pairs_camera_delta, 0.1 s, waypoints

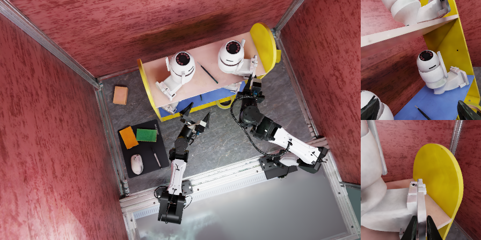R 287 -166 905, 20 -97 17, 98 18 -12, 10. L 90 -46 1040, 49 -87 -2, 83 46 33, 91. Camera 1328, 0 -15 -99

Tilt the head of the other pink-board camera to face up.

R: position x=+6 y=+1 z=-16 rotation rx=+2.2 ry=-3.7 rz=+0.7 grip=-10 | L: position x=+0 y=+1 z=+0 rotation rx=+0.2 ry=+0.3 rz=+0.6 grip=+1
